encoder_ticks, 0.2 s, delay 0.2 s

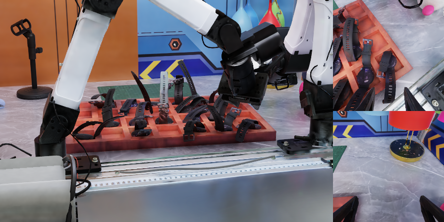R joints 4 89 19 46 11 3, 374 -317 82, 91 -15 -40, -14 -99 4, 96. L joints -92 112 80 -31 -35 -47, 83 -151 100, 56 -38 -73, -59 -81 -3, 45. Camera -1071 299 471, 93 -21 -30, -22 -98 0
2088,3060,2266,2570,2173,2079,96,998,3319,2959,1696,1655,1515,45

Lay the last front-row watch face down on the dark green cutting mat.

2088,3060,2266,2570,2173,2079,96,1005,3341,2946,1736,1659,1523,46
